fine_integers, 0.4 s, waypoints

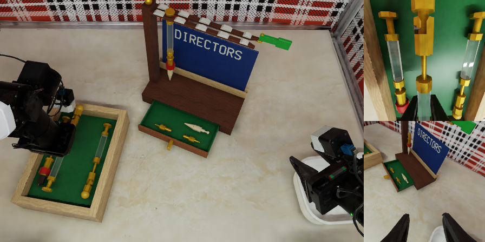R 191 -244 249, 81 35 -48, 48 -86 19, 42. L 274 251 98, 6 -4 -100, -20 -98 2, 13. Camera -6 0 755, 47 -4 -88, -2 -100 3
19111,-24405,24946,-24931,-8066,-15550,4242,27434,25078,9798,30937,-3135,1055,1345

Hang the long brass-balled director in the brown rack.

18913,-22403,25540,-22704,-10834,-16710,4212,26568,18927,12883,29006,-3439,900,0
